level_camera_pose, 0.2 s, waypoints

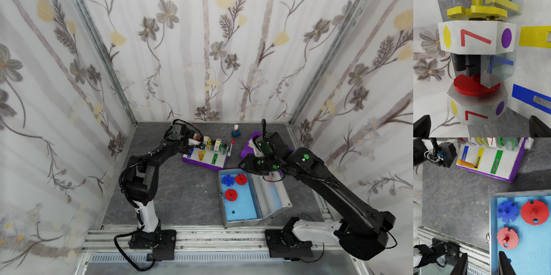R 156 606 343, -49 80 36, 86 50 6, 31. L -85 767 602, 32 71 63, -21 70 -68, 96. Camera 901, 1 77 63, 100 -1 0
R539651336451580536586550506031 L479692400532571563479570432096

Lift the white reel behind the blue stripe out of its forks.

R539652336451579535586551505032 L479693403534569564479571433096
